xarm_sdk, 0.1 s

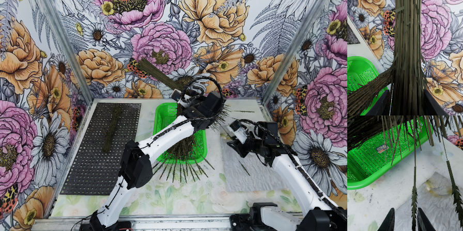R 300 -242 172, 62 42 -66, 65 -75 12, 31. L 457 -45 314, 93 30 -20, 34 -55 77, 46. Camera -134 60 865, 65 -5 -76, -6 -100 2
right.set_servo_cartesian([300.2, -242.5, 171.7, 169.4, -47.6, 48.4])
right.set_gripper_position(281)
left.set_servo_cartesian([457.3, -45.0, 313.7, 104.3, -37.7, 98.9])
left.set_gripper_position(418)

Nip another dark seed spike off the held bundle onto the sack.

right.set_servo_cartesian([314.4, -241.7, 179.6, 167.0, -48.9, 49.1])
left.set_servo_cartesian([457.3, -44.9, 313.9, 104.3, -37.7, 98.9])
left.set_gripper_position(32)
